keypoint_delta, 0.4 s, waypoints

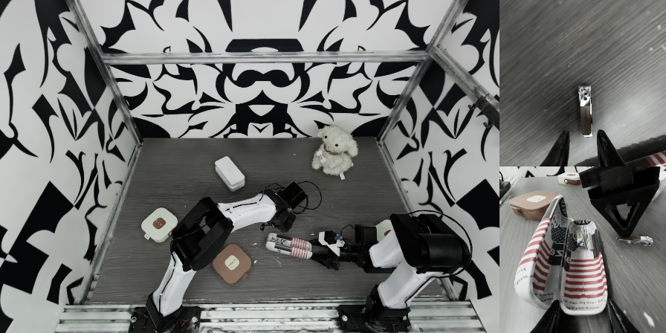R 219 868 331, -91 35 24, 26 1 97, 43. L 117 856 430, 18 94 28, 82 1 -57, 24. Camera 885, 1 78 63, 100 -1 0

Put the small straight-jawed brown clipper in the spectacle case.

R500500500510499541487498457 L507486505517491515507493517
